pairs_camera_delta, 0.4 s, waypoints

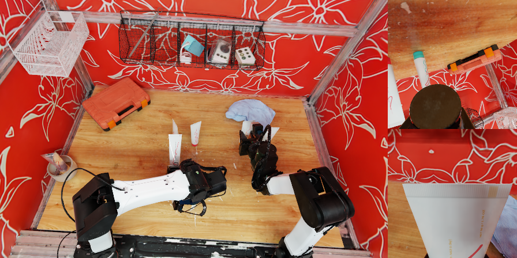R 212 15 922, -17 -71 68, 99 -12 12, 39. L -69 138 799, -38 -25 89, -92 -2 -39, 35. Camera 883, 3 -56 -83

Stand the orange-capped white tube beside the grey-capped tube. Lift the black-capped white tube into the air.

R: position x=-1 y=+12 z=+18 rotation rx=+0.2 ry=-0.1 rz=+0.2 grip=-34 | L: position x=+0 y=+0 z=+0 rotation rx=-0.1 ry=+0.1 rz=-0.1 grip=-31
